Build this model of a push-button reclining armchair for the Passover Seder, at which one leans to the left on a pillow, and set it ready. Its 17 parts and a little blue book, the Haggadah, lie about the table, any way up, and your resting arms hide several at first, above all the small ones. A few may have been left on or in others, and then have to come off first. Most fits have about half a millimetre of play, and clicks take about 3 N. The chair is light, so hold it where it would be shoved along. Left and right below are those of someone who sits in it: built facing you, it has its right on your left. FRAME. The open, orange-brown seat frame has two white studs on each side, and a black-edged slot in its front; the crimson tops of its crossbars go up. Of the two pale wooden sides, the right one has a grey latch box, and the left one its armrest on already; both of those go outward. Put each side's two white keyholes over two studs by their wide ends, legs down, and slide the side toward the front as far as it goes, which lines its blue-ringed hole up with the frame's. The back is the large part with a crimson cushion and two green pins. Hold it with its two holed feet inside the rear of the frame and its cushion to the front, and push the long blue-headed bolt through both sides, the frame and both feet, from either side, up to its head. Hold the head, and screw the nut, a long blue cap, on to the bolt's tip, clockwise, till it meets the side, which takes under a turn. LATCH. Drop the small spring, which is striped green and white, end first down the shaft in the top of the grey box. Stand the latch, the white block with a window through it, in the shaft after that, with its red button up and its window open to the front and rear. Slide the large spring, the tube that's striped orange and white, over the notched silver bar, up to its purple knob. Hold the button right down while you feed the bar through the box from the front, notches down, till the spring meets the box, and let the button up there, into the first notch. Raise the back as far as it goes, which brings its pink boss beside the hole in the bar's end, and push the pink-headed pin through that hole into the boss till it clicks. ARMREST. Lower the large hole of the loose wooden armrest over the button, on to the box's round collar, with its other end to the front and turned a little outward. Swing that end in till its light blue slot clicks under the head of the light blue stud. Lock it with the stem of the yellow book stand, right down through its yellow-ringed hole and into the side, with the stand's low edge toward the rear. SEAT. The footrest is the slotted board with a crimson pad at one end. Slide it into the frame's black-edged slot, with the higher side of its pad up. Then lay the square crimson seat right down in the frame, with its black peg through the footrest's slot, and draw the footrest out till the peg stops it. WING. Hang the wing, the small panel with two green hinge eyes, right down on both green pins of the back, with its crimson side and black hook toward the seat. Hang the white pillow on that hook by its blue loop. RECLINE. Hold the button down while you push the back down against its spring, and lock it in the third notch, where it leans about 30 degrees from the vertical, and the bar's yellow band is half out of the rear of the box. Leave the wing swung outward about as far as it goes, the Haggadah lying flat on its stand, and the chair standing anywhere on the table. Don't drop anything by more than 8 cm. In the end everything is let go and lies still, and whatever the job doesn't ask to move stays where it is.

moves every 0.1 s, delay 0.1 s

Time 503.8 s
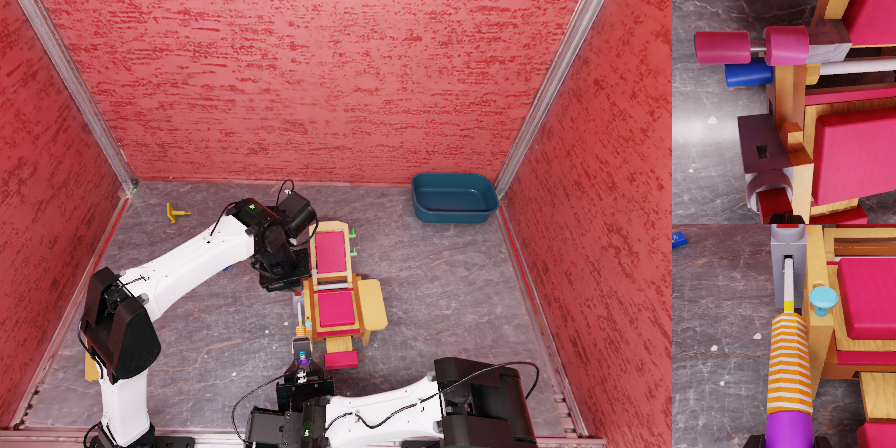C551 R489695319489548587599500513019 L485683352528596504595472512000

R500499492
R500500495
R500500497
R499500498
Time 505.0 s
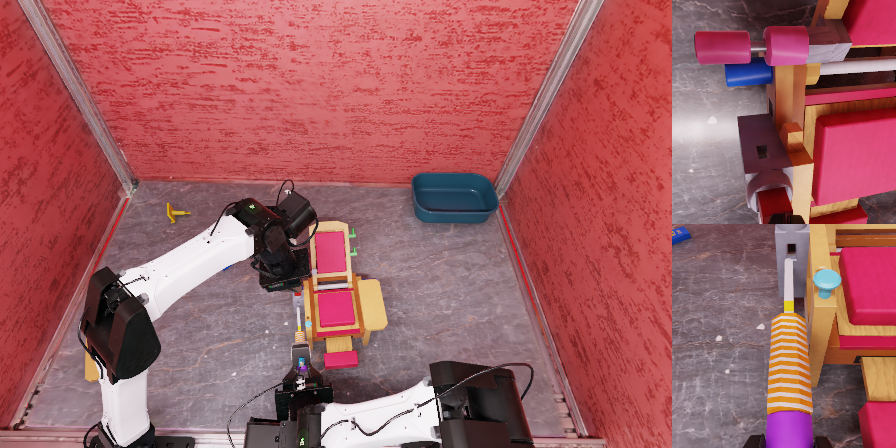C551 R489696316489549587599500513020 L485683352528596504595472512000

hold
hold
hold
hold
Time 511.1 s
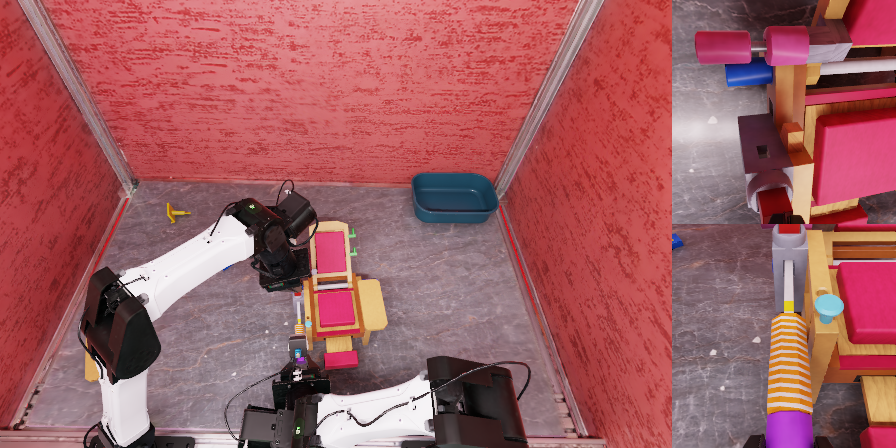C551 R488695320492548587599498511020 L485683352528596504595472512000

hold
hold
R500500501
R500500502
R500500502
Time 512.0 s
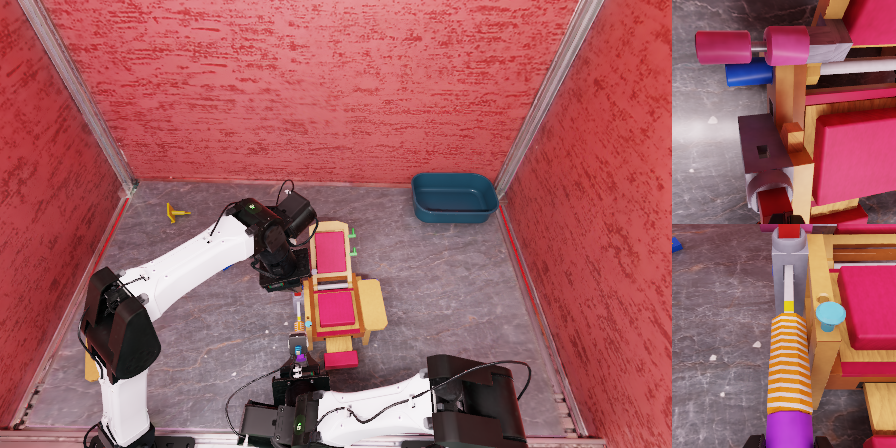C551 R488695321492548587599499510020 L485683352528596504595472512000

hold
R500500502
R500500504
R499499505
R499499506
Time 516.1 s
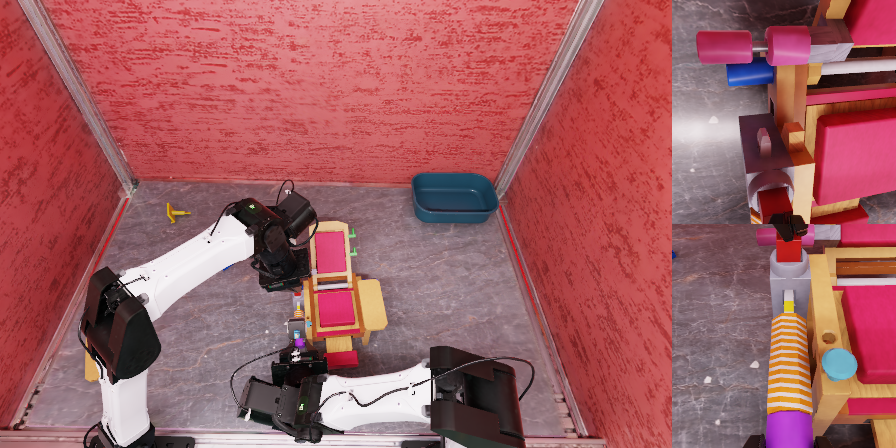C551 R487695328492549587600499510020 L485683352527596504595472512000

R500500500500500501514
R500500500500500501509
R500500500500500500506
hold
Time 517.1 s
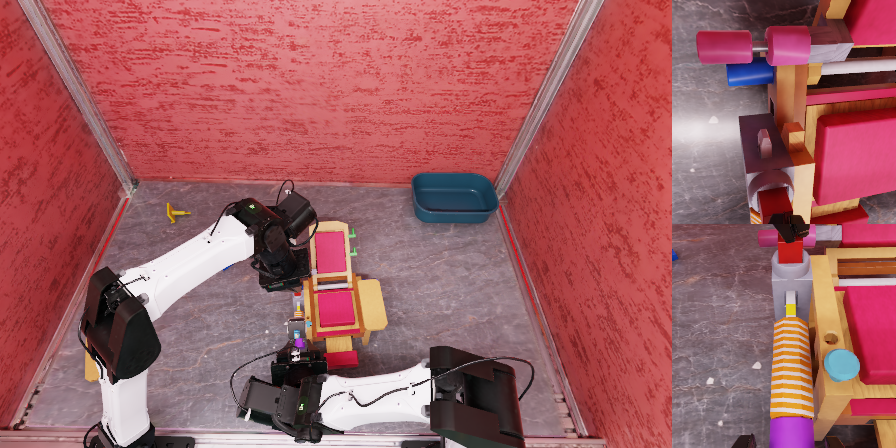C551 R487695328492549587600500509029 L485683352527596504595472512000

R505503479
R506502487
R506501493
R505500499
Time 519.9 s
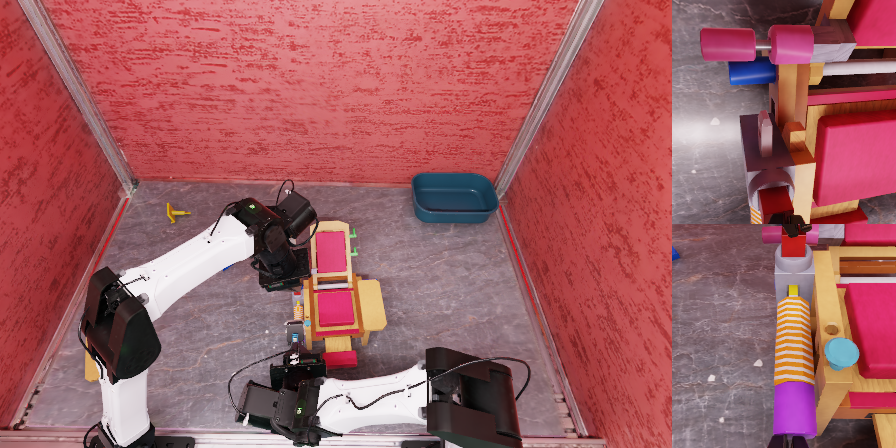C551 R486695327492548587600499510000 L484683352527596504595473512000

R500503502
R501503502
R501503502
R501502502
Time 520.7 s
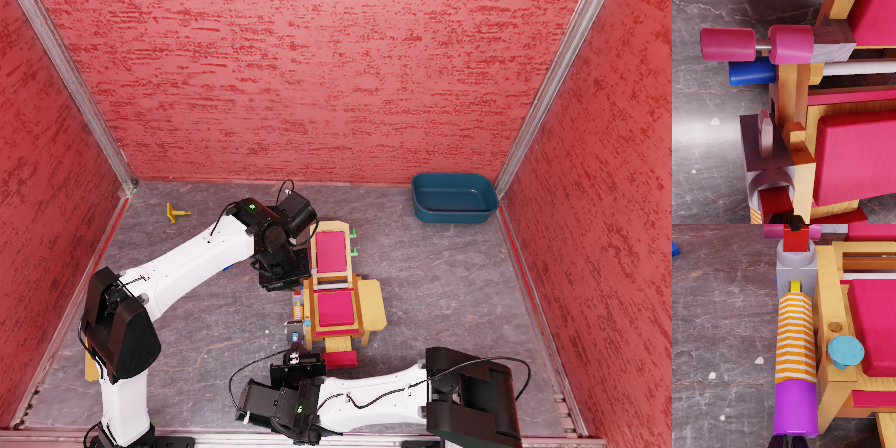C551 R486696327491549587599499510000 L484683352527596504595473512000

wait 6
R501500502 L500499500
R501500503 L500497501
R501500504 L500496501500501500500
R500500505 L500494500
R500500505 L500492500500502499500
R501499505 L500491501
R501499504 L501489502501503499500
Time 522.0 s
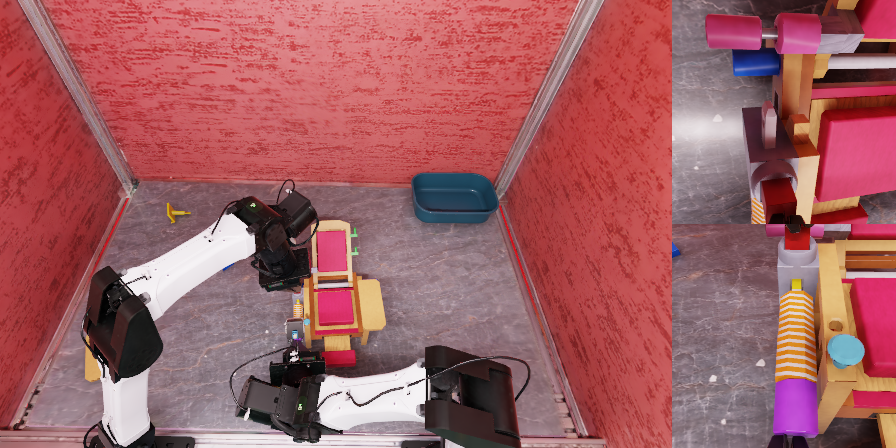C551 R486696328491549587599500510000 L484682352526597503596474512000

R501499504 L502487504502503498500
R501499503 L502486505503503497500
R500499500 L505479511507502495500
R499499498 L508473516510502493500
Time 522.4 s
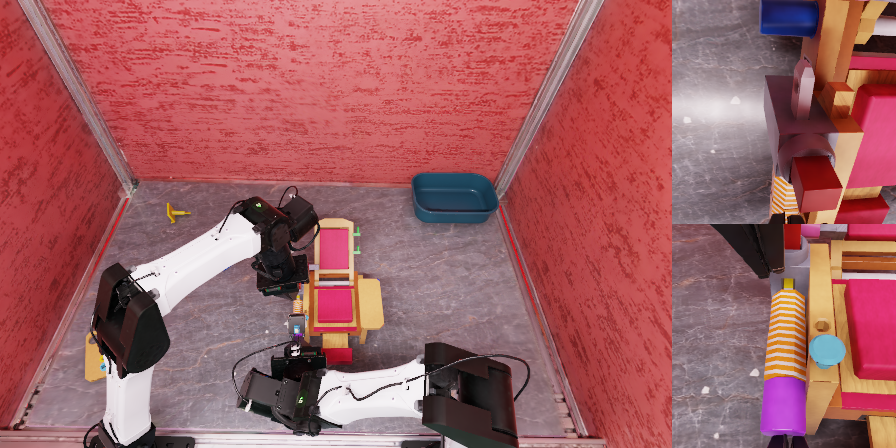C551 R486696331493549587600500508000 L482685349520598494597481512000

R499499498 L509473517511501492500
R499499498 L510476518511501492500
R499499498 L509478517511501492500
R499499497 L510478518511501492500
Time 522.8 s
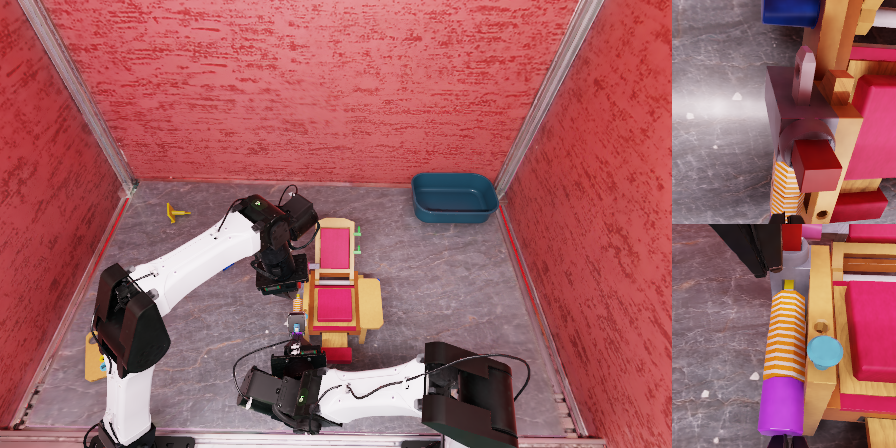C551 R486696331493549587600500508000 L482684348520598494597481512000

R499500497 L510478518511501492500
R499500496 L509479516510500492500
R499500496 L507483513509500494500
R499500495 L504486507506500495500
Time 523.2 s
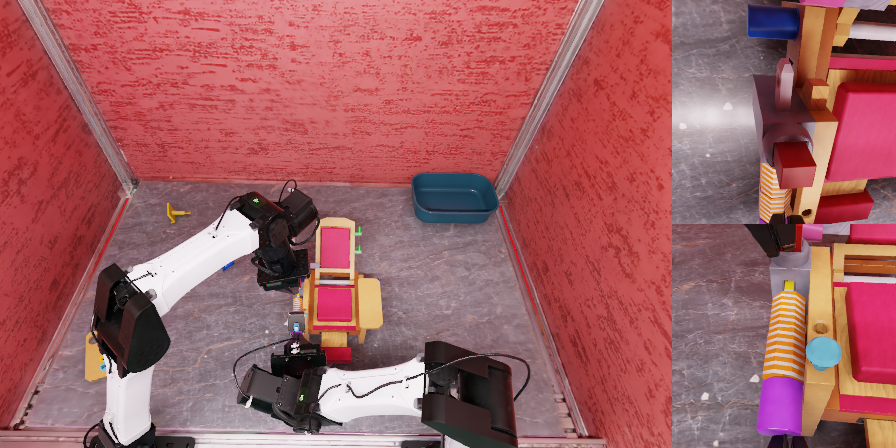C551 R486696332493549587600500508000 L483682351523597498597477510000

R499500495 L502488504505500497500
R499500496 L501490502503500498500
R499500496 L500495500
R500500496
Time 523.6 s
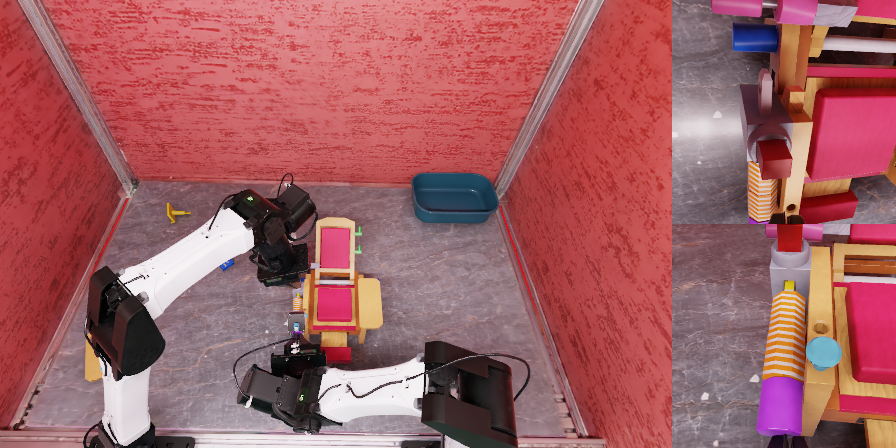C551 R486696332493549587600500508000 L484679352527596502596473509000

R500500497 L499502499
R500500498 L499502499
R500499498 L499502499
R499499498 L499502499
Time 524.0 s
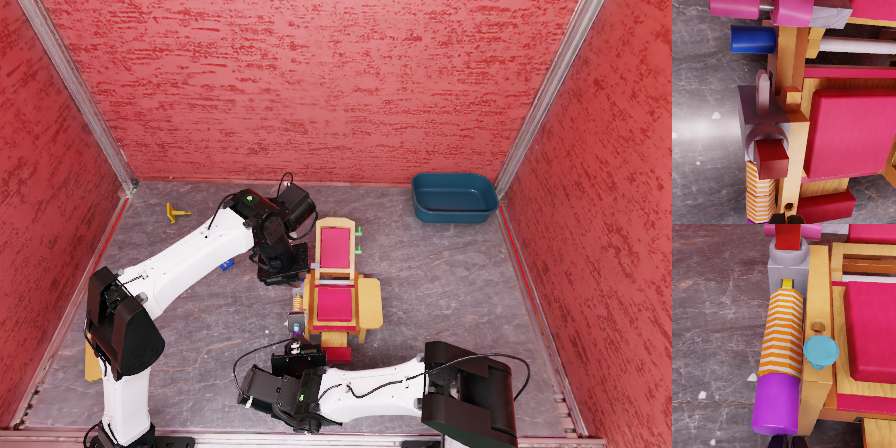C551 R486696332493549587600499508000 L484678352527596503596473509000

R499499498 L499502499
L499502499
L499502499
L499502499
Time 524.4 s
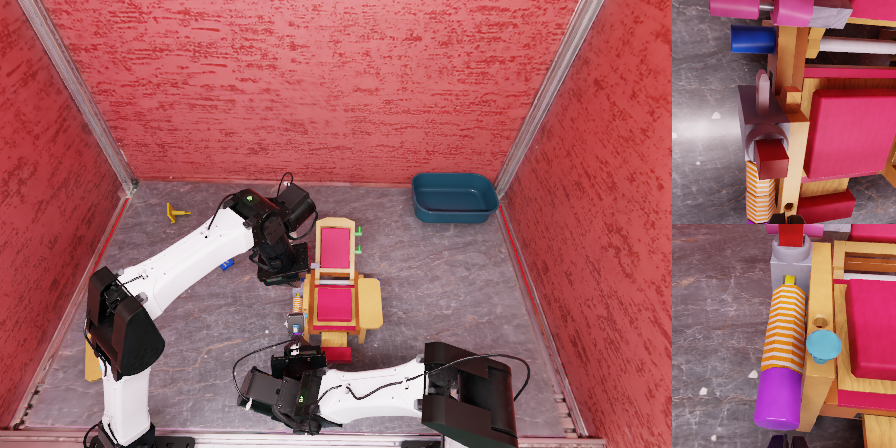C551 R486696331493549587600498509000 L484678352527596503596473509000

L499502499
R498499498 L499502499
R497499495
R495499493 L499502499
R494498493
R494497495
R495496499501501503500
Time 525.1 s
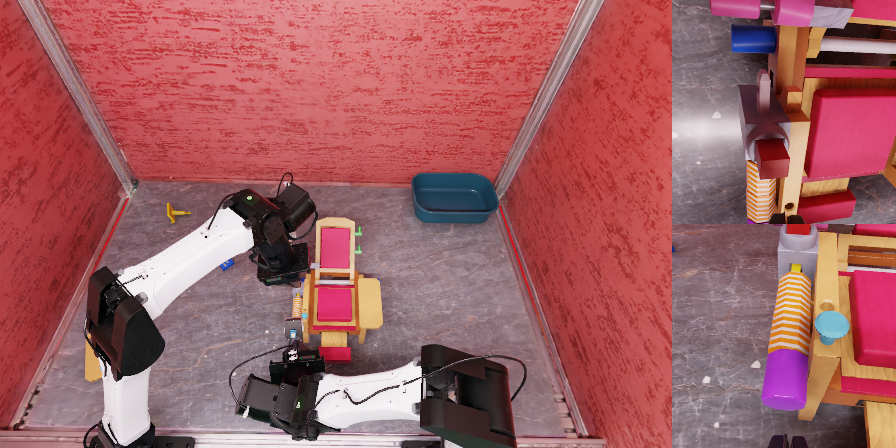C551 R486697329493549587599497510000 L484678352527596503596473509000

R496496501501501503500
R497497503
R497497503
R497497503
R497497503
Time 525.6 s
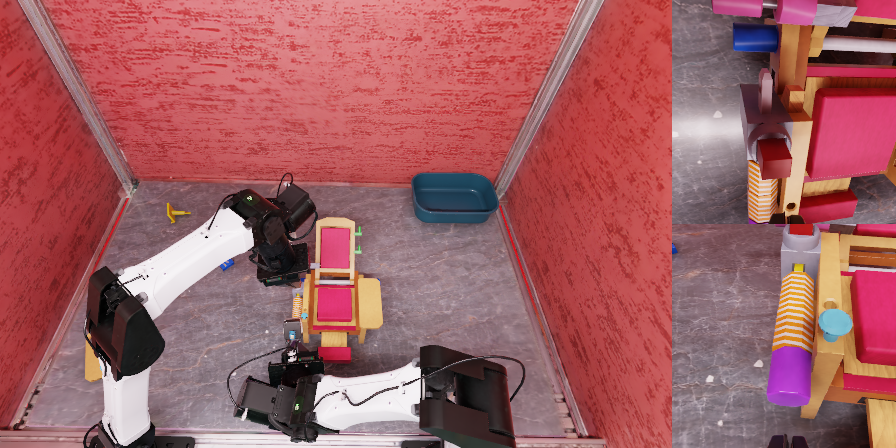C551 R485696328493549587599497510000 L484679352527596502596473509000

R497498503
R497498503
R498498503
R498498502
R498498501
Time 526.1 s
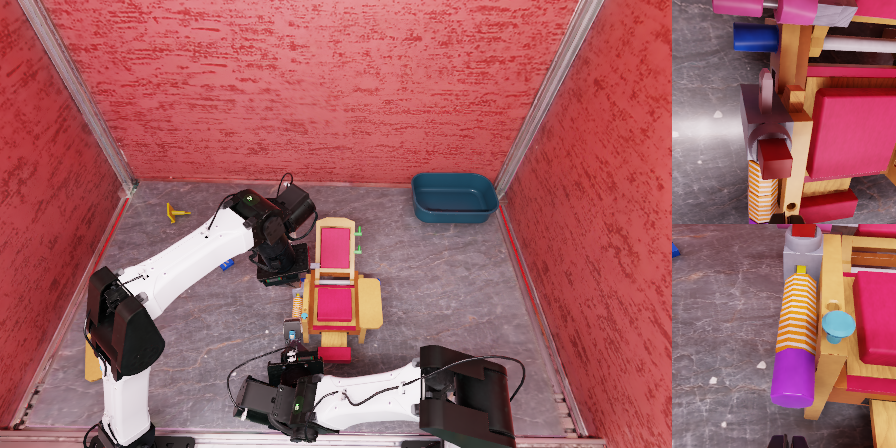C551 R485696328492548587599498510000 L484679352527596502596473509000

hold
L500501505500503500500
L500503510500506500500
L500503510500506500500
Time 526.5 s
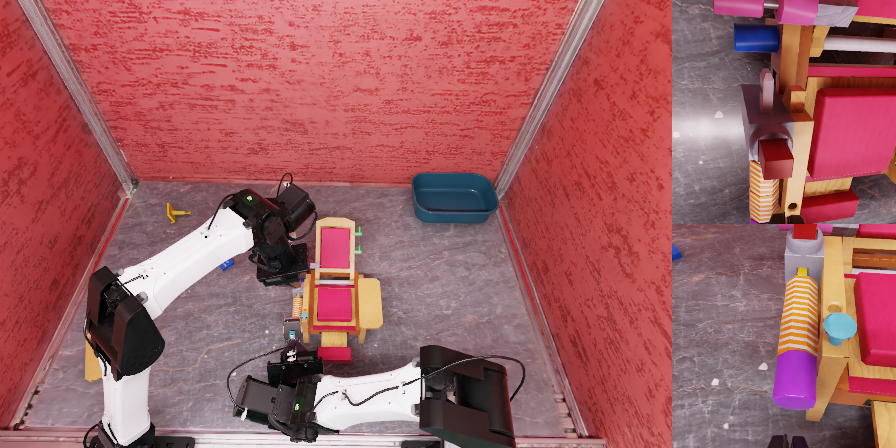C551 R485696329492548587599499510000 L483679352527596502596473508000

L502504512500506500500
L503505510500506500500
L504504510500506499500
L504506507500504499500
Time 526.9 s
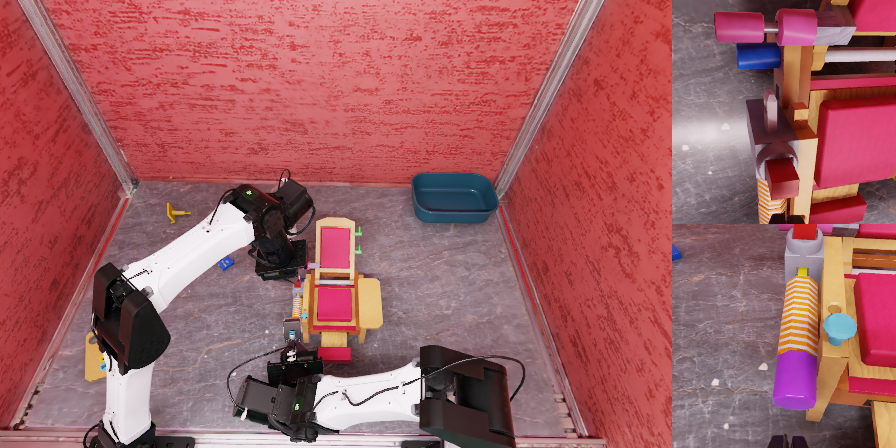C551 R485696329492548587599499510000 L483679355526596501596473503000

L504506505
L505507503
L505509503
L505511503
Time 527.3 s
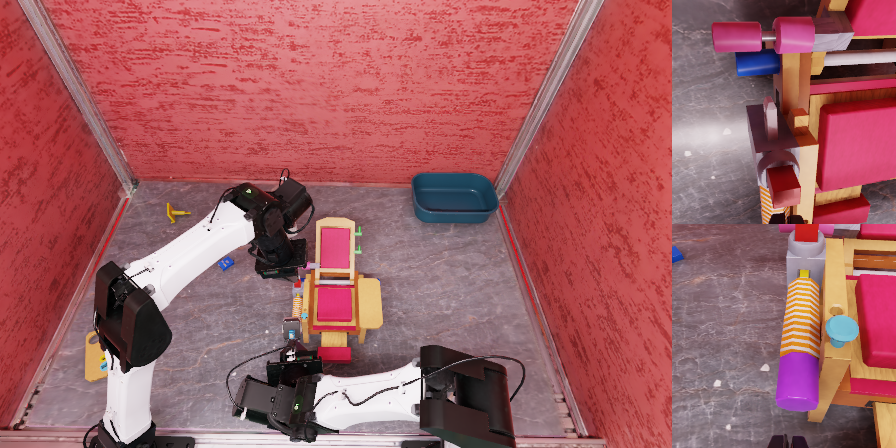C551 R484696329491548587599499510000 L483680356527596501596473501000

L505512503
L505510503
L505507504
L505505503
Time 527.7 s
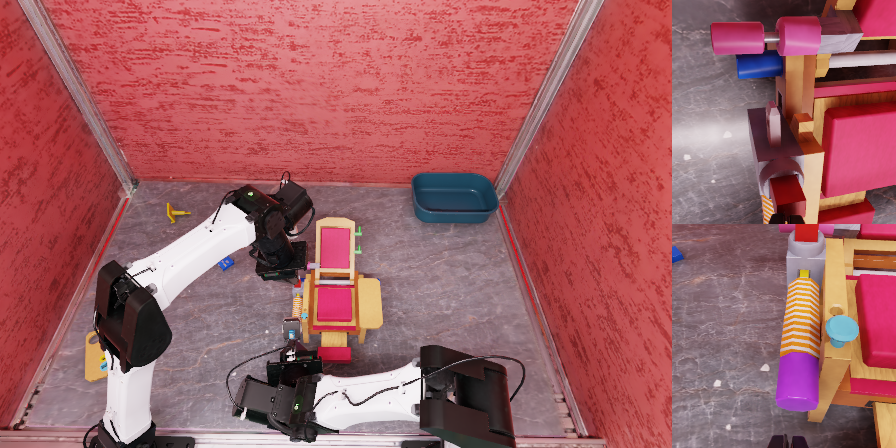C551 R484696329491548587599499510000 L483682356526596500596474501000

L505504503
L505505503
L505505503
L504505503
L503504502
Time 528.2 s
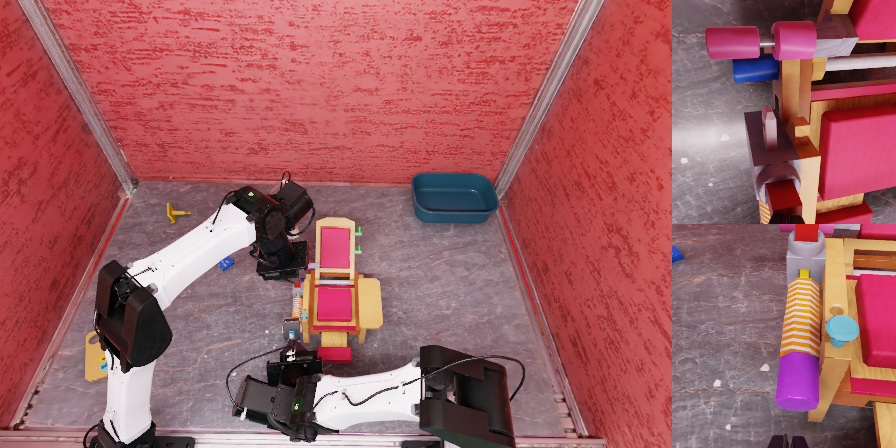C551 R484696329492548587599499510000 L483682357527596501596473501000

L502503501
L502503501
L502503501
L501502501
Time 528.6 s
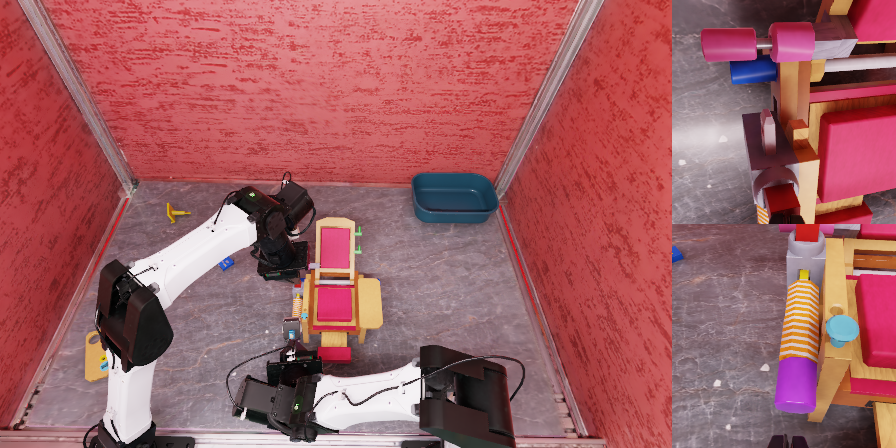C551 R484696329492548587599499510000 L483682357527596500596473501000

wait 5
R500501503
R500501507
R500501506
R498500505
R496501504
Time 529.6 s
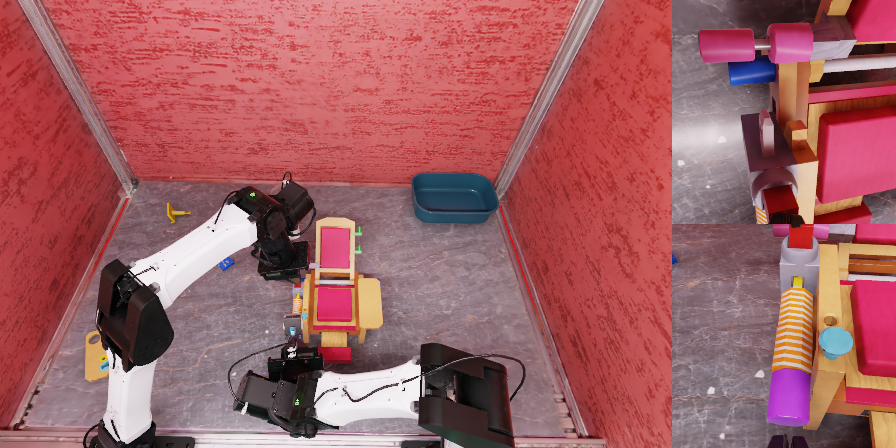C551 R485696330493548588600499509000 L484683357528596500596472500000

R495501504
R494502503
R493501503
R492500504
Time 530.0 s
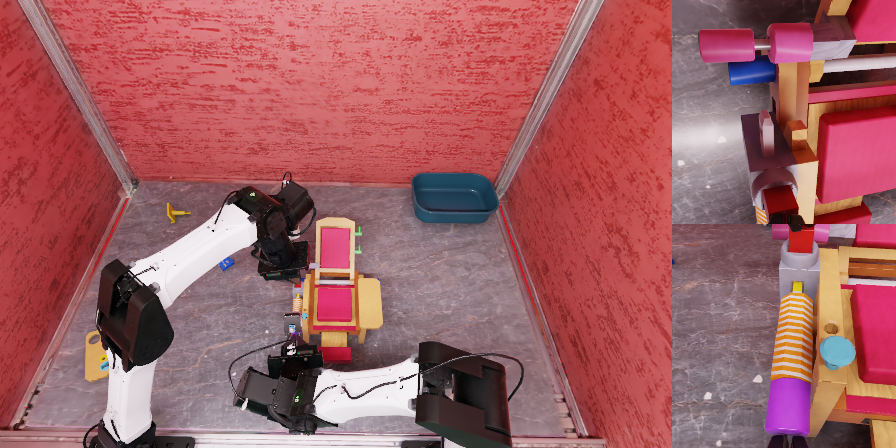C551 R485696332493547588600497509000 L484683357528596500596472500000

R494500503
R495500503
R495500503
R495500503498500503500
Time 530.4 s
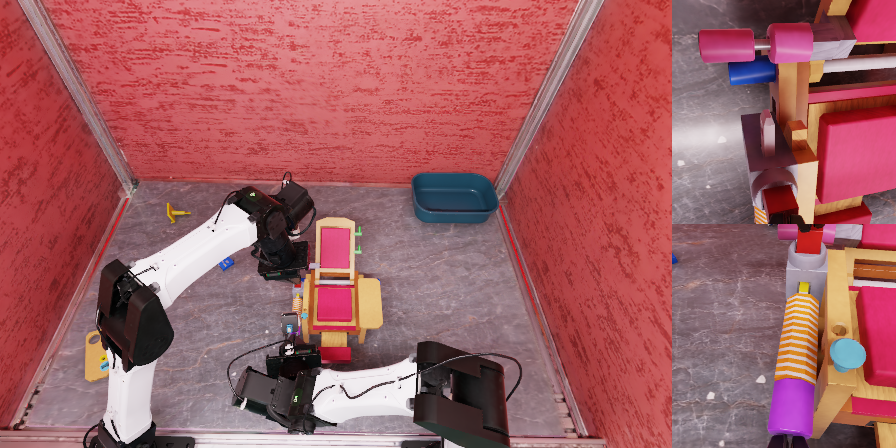C551 R484696332493547588599497510000 L484683357528596500596472500000

R496500503498500503500
R496500503498500503500
R497500503
R498500502
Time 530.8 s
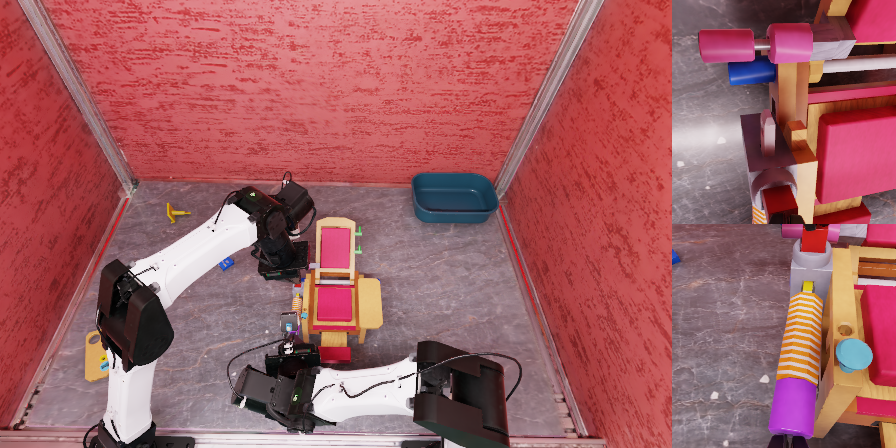C551 R483696332492548587599498510000 L484683357528596500596472500000

hold
L499501498
L499501498
L499501498
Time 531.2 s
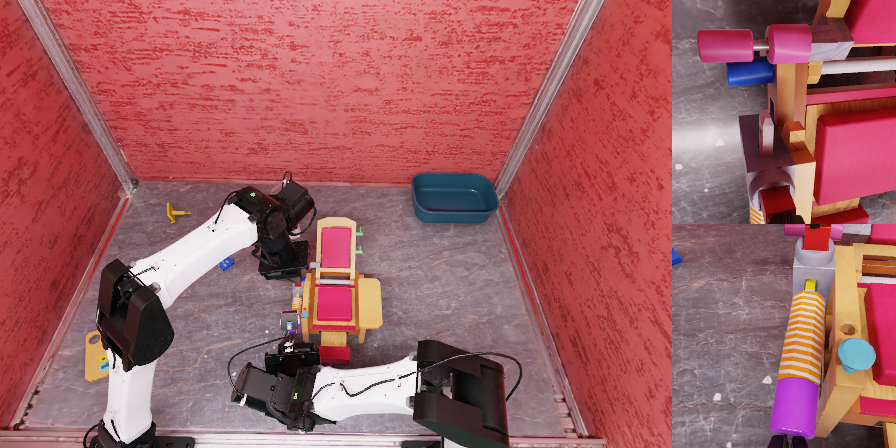C551 R483696332492549587599499510000 L484683357528596501596472500000

L499501498
R500499501 L499499499
R500499502 L499497499
R500499503 L499496499499501501500
R500500503 L498495498
R500500503 L497493497
R501500502 L497491497
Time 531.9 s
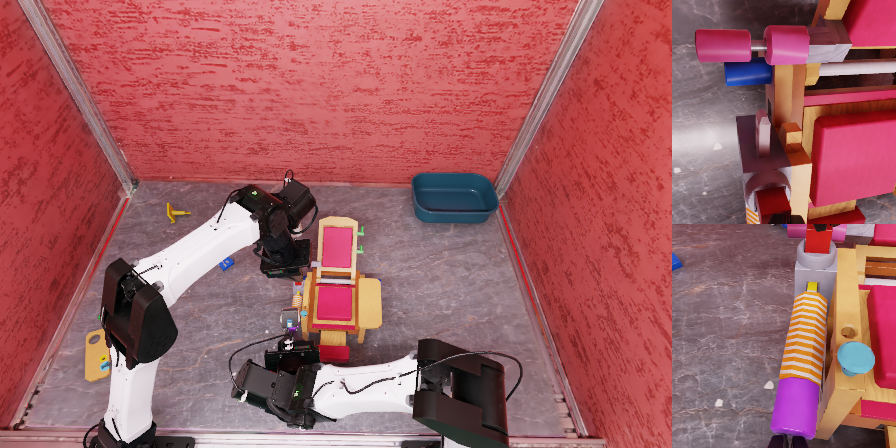C551 R483696333491549587600500510000 L485683358528596501596472500000

R501501500 L497489496
R500502499 L497488497
R500502499 L496486496499501500500
R500503499 L496485497
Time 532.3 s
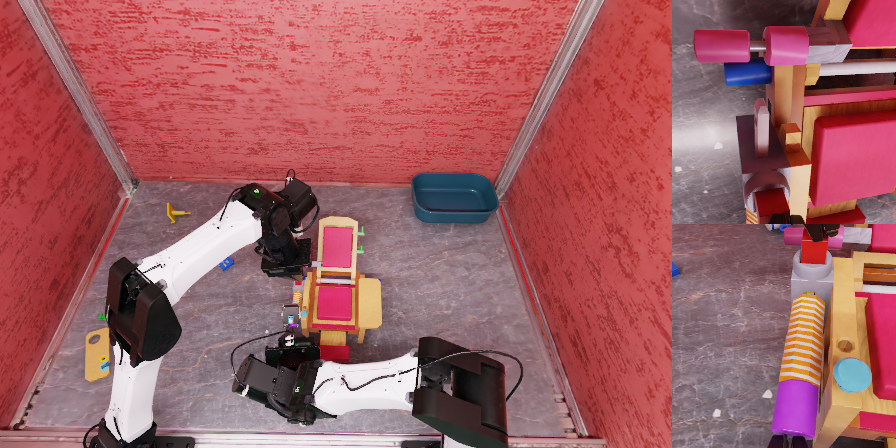C551 R483695335492548587600501509000 L485682359527596500596473499000

R501503499 L496485496
R501503500 L495487496
R501503500 L495487495
R501503501 L495487495
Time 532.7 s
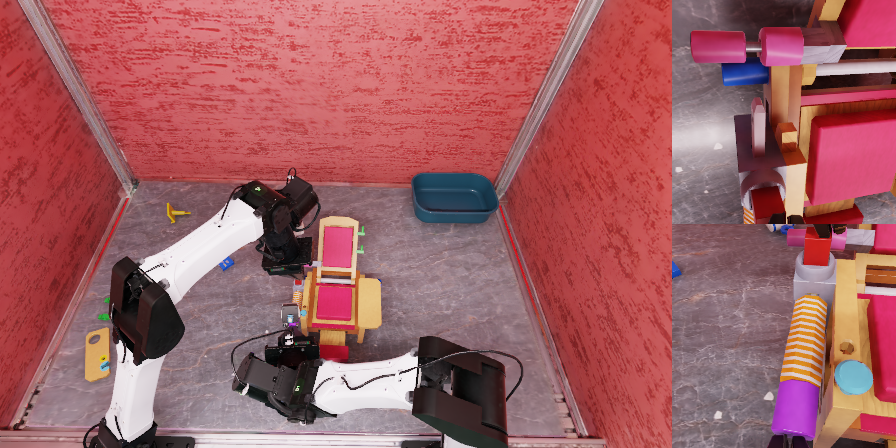C551 R483695336491548587600501509000 L485682359527596499596473498000

R502503500 L495487495
R501503498 L495488496
R501504497 L496490496
R501504497 L497490499
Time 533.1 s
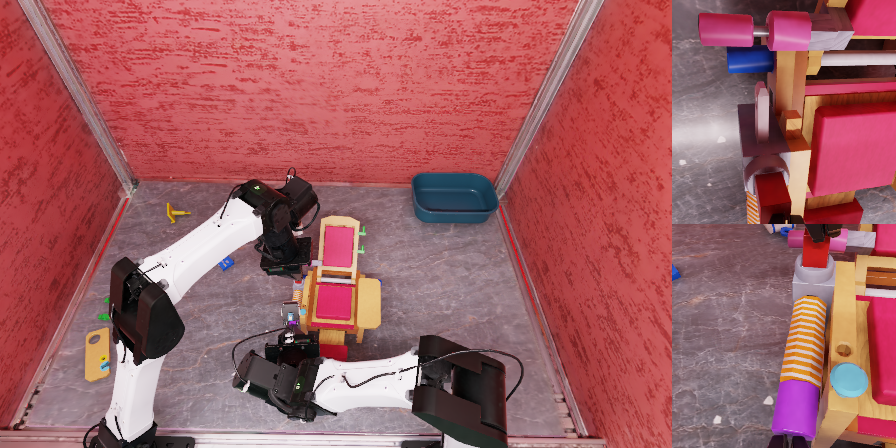C551 R483695336491548587600501509000 L485681358526596498597474499000

R502504497 L499491501
R502504497 L500491501503500498500
R502504497 L501492501503500498500
R502504497 L501492500503501498500
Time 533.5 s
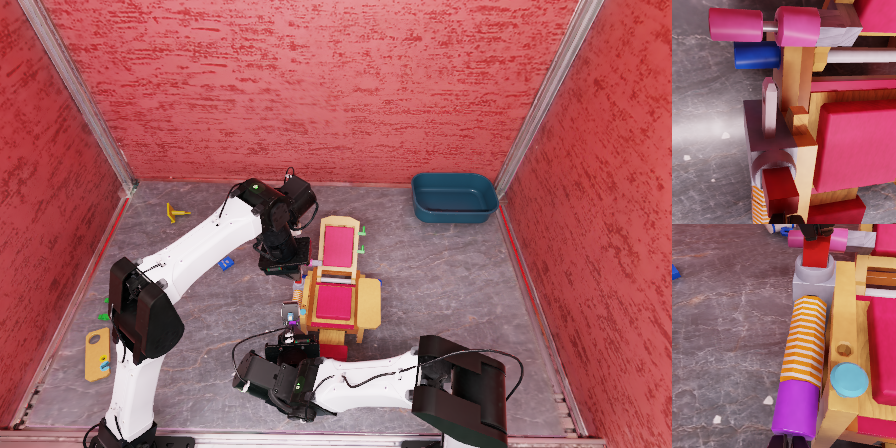C551 R483695336491548587600501509000 L484681358526597497597474499000

R502503497 L501495501
R502503498 L501499501
R501503498 L501503500
R501502498 L501504500
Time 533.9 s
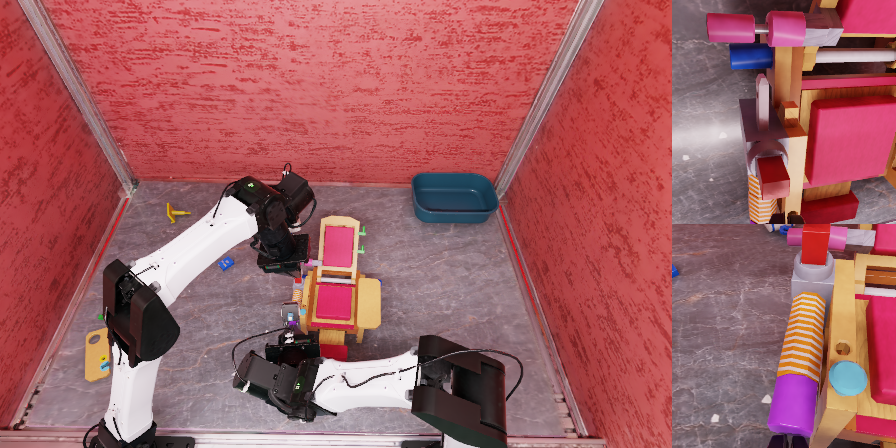C551 R483695336492548587600500509000 L484678358528596500596472498000

R501502498 L500504499
L500502499
L500502499
hold
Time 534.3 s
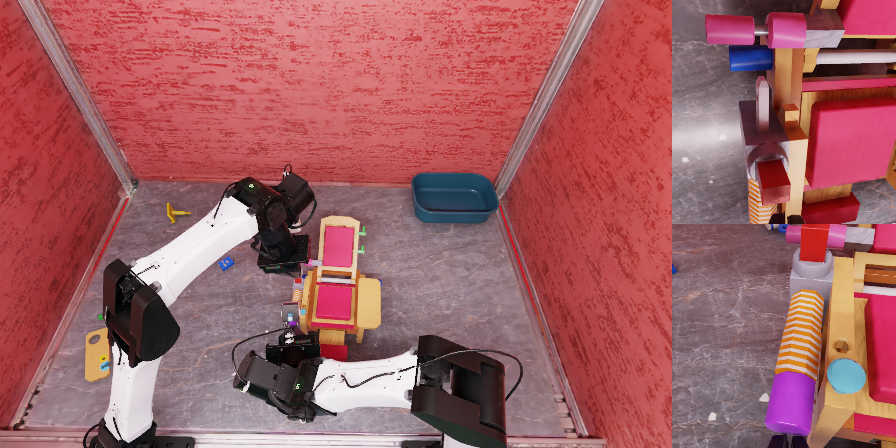C551 R483696336492549587600499509000 L484679358528596500596472498000

hold
L500494499
L500487499
L499480500499501500500
L499478501499503499500
L495493502497509498500
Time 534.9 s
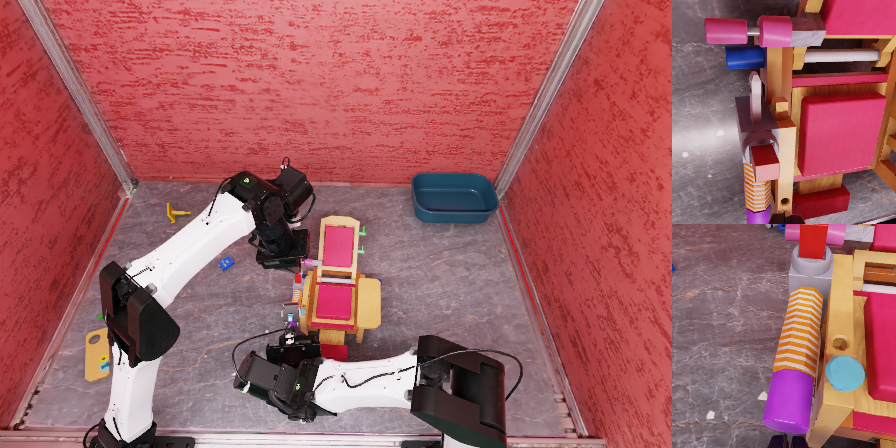C551 R483696336492549587600499509000 L484672358530595502595470496000

L491510503495514497500
L489520505496518495500
L490522507497522492500
R500494494 L494520508500524489500
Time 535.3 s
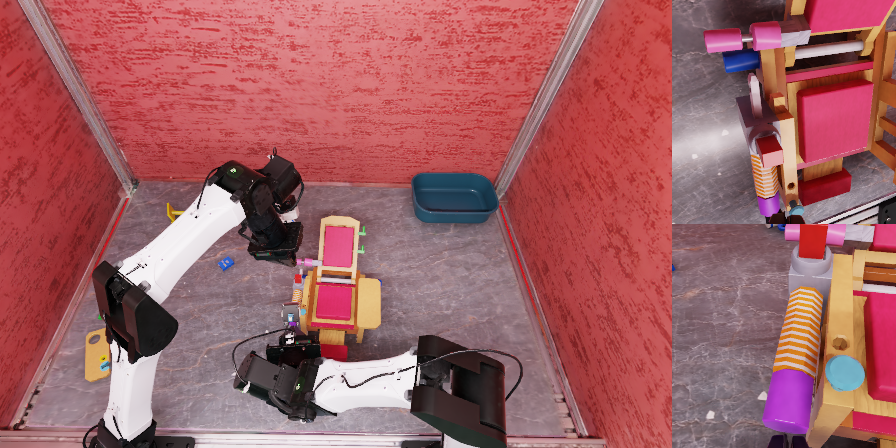C551 R483696336492549587600499509000 L481671360535594497593465486000

R500489489 L497513510504525486500
R500478490500501500500 L498512510506525485500
R499465496499503501500 L498509510507525484500
R497453510498504502500 L499506510509523484500
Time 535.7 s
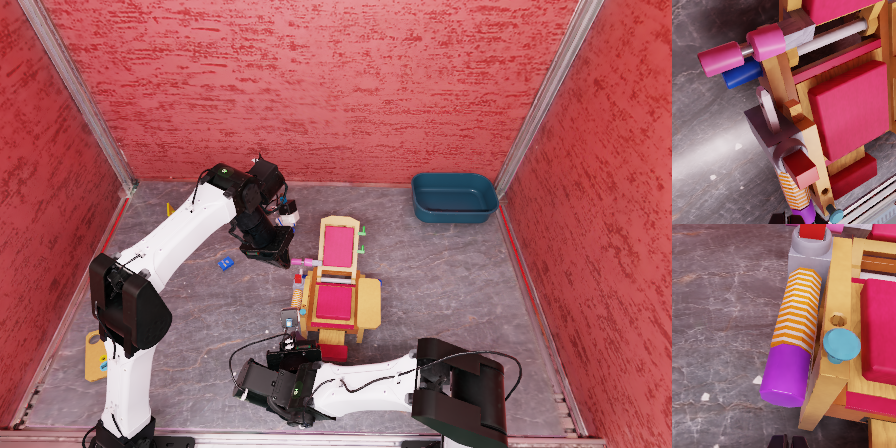C551 R484697334493551586599495511000 L478676362542590490585457469000

R499448520496505502500 L499504509509521485500
R502454523495504501500 L501504507508518486500
R505458525494504498500 L501501507509516487538
R505460523493502497500 L501501506509515487538
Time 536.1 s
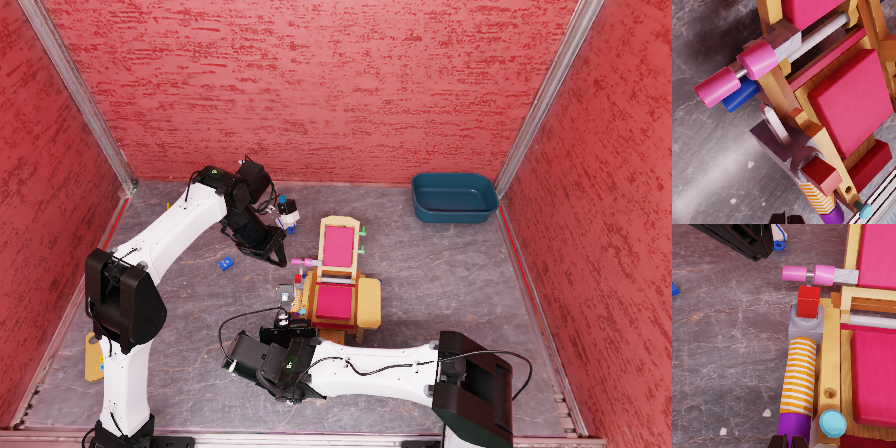C551 R483683339497553584600498505000 L475679365552584486569449450007

R504458524492502497500 L499501506509514487524
R504469518494501497500 L501498505507511489500
R508477520493500496540 L501497506508511489500
R511485523491500494540 L501497506509511488500
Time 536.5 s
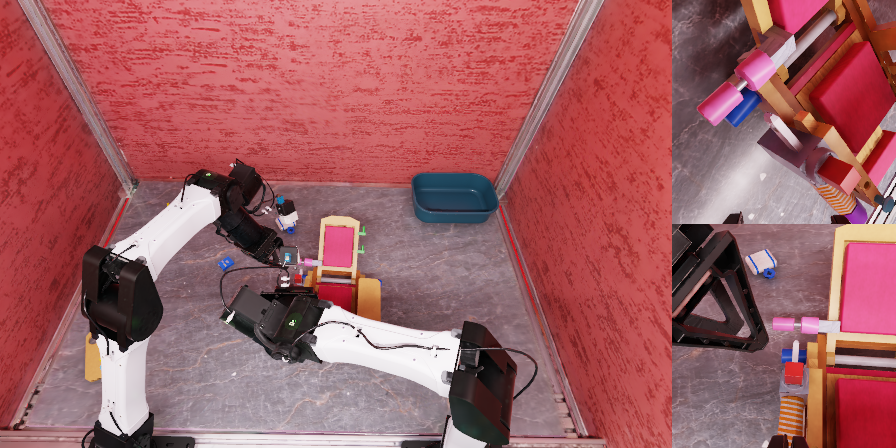C551 R484670347500558582600499501007 L474681367558580484558446439037

R512481530490501495540 L499500506509512488500
R508483524492501497540 L499499505507509490500
R511487523492500498540 L500498505508509489500
R515492525490500497524 L500500505508510488500
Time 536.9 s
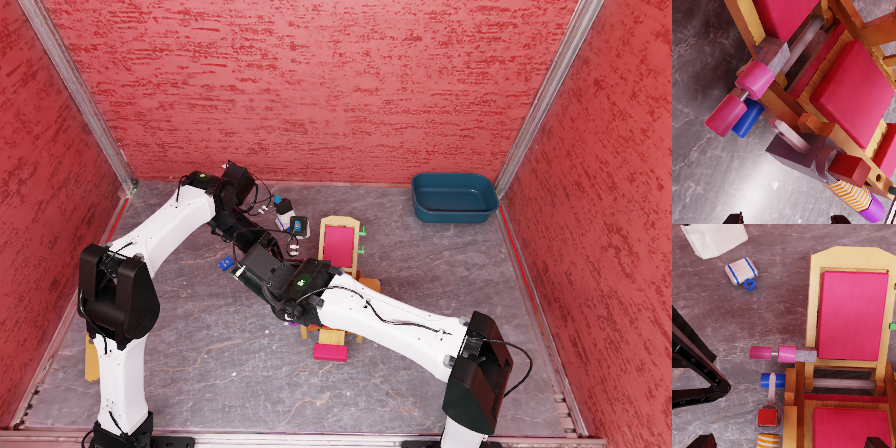C551 R489665356504564577600497497072 L473682369563576484547446430037

R517492531489500498507 L499501505509511487500
R512492525492500499500 L500498505508508490500
R512503522493499500500 L500499505508509489500
R512513522493498501500 L501500505509509489500
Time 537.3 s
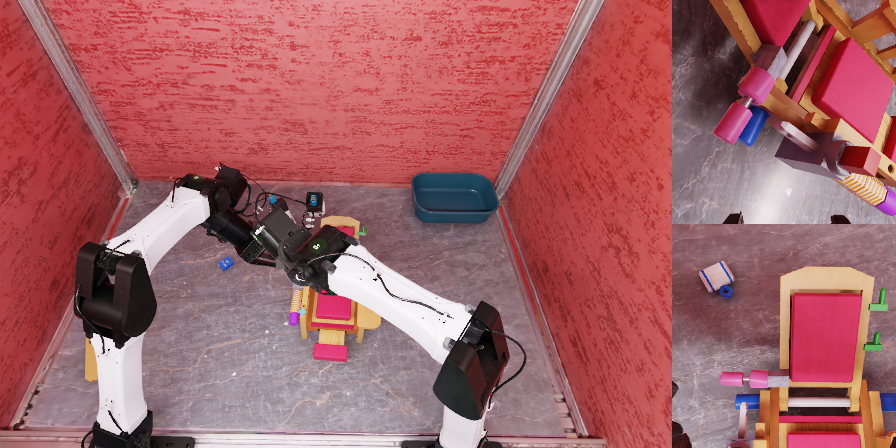C551 R496663366508570571600495494087 L471683370568571484537448423037

R513520528492499502500 L499502506510510487500
R517525534492500502500 L497504507512511486500
R515527534493499503500 L497504508514511485500
R507522525495498503500 L499504507512510486500
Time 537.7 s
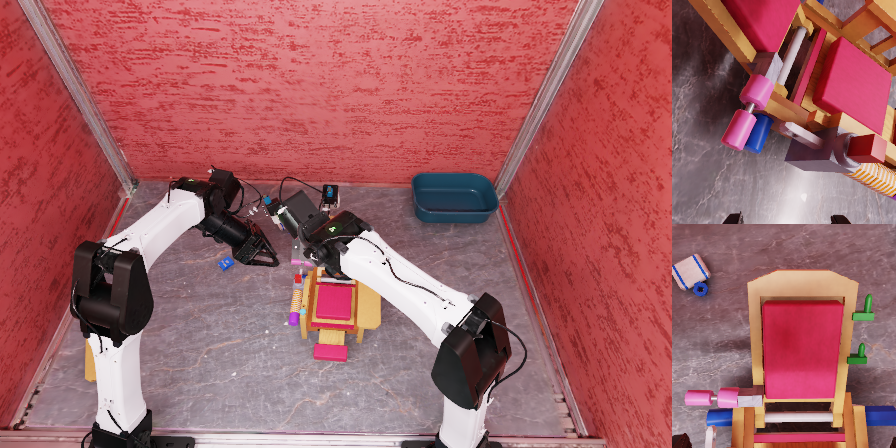C551 R503668373509576564600495492087 L470683372574566485525453415037

R503520523497497504500 L499504507514510485500
R500518524499497505500 L498504508516511484500
R498518522500497504500 L496507509518511483500
R496517521500498503500 L495506511520511482500
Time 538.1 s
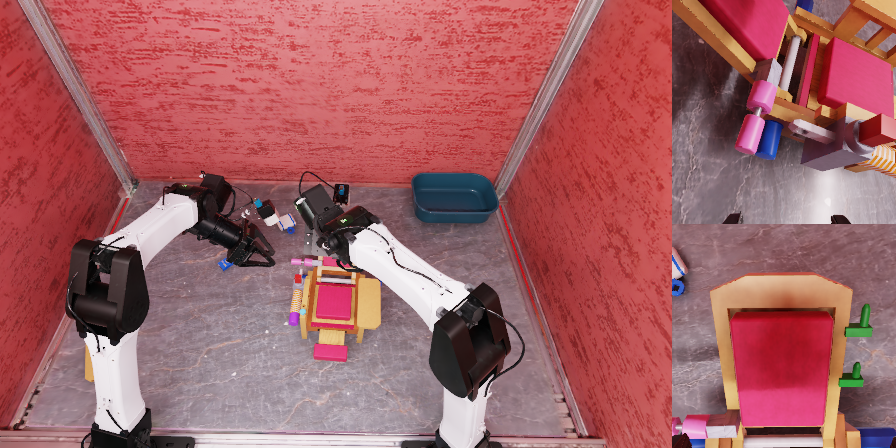C551 R507675379507580560600497492087 L468685374580559487511463408037

R493510515501498503500 L496507511520511482500
R492504510502498503500 L497508510520511483500
R493499507502498503500 L498510509519509484500
R495498506502499502500 L498511507517508485500
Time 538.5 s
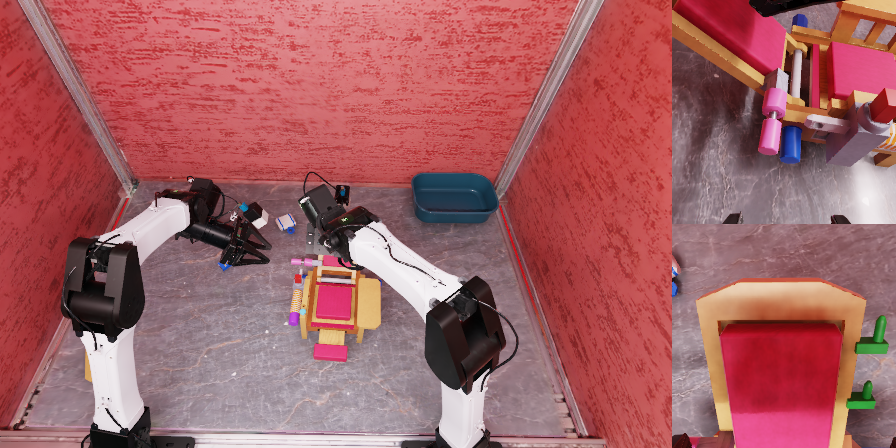C551 R507679382506581559600497493087 L465686377586549490498483402037

R496498505 L504511506513506487500
R496498505 L509509505509505490500
R497498505 L512509503505504492500
R498499504 L511508502502503494500
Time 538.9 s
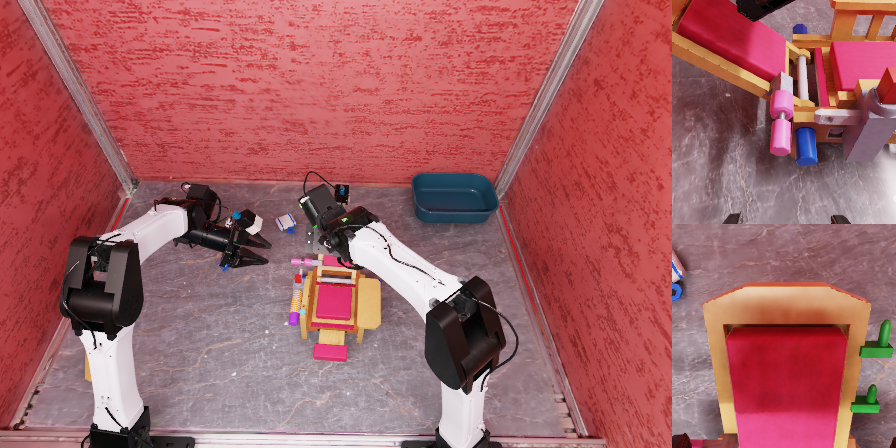C551 R507679383505580560600498494087 L465687378590543492493498400037

R498499503 L512510500499502495500
R499499502 L513511499497502496500
L514511498496502496500
R500498501 L512509499496501496500
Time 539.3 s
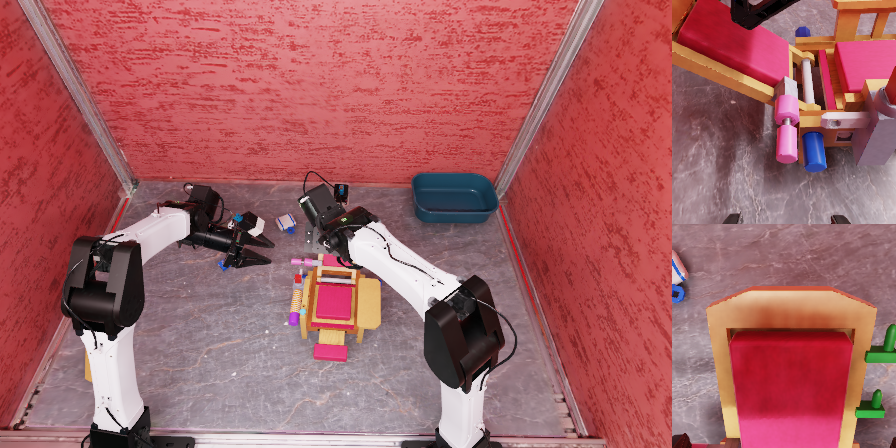C551 R506680383505580560600499494087 L467688379591541493491503400037

R500497501 L508510498495501496500
R499497501 L506509498494500497500
R499497501 L506507498494501497500
R499498501 L505507498494501497500
